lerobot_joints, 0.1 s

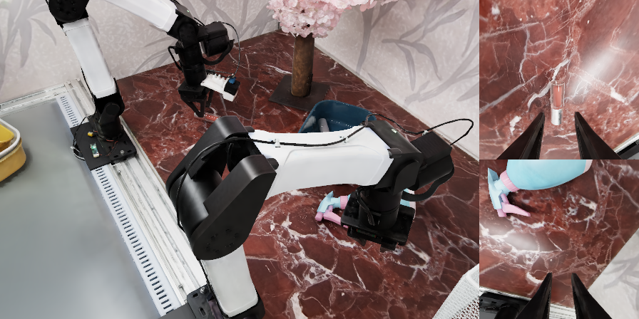R joints -6 82 64 -61 1 -37, 277 -340 126, 18 -4 -98, 50 -86 13, 30. L joints -10 84 47 -46 7 40, 243 240 45, 9 -13 -99, -78 -63 1, 43. Camera -127 -553 738, 36 59 -72, 85 -52 0
{"right_j1.pos": -6.1, "right_j2.pos": 81.8, "right_j3.pos": 63.8, "right_j4.pos": -61.3, "right_j5.pos": 1.1, "right_j6.pos": -37.5, "right_grip.pos": 32, "left_j1.pos": -10.0, "left_j2.pos": 83.8, "left_j3.pos": 47.0, "left_j4.pos": -46.3, "left_j5.pos": 6.7, "left_j6.pos": 40.1, "left_grip.pos": 46}

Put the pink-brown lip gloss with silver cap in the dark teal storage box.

{"right_j1.pos": -6.1, "right_j2.pos": 82.1, "right_j3.pos": 63.8, "right_j4.pos": -61.1, "right_j5.pos": 0.4, "right_j6.pos": -37.8, "right_grip.pos": 32, "left_j1.pos": -10.0, "left_j2.pos": 83.8, "left_j3.pos": 47.0, "left_j4.pos": -46.3, "left_j5.pos": 6.7, "left_j6.pos": 40.1, "left_grip.pos": 46}
